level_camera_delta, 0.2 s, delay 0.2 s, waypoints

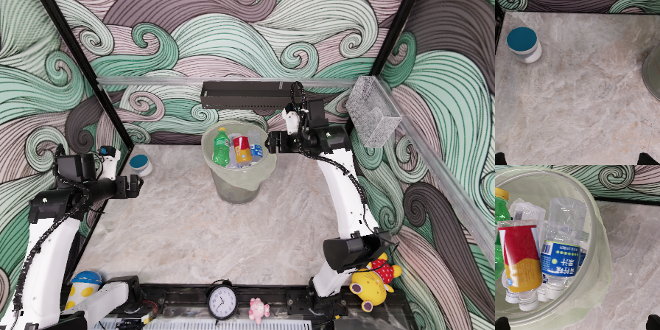R 110 516 529, -37 68 63, 93 24 28, 94. L -381 570 411, 5 69 73, 100 -3 -3, 94. Camera 879, 0 76 64, 100 0 0

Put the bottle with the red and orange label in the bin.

done
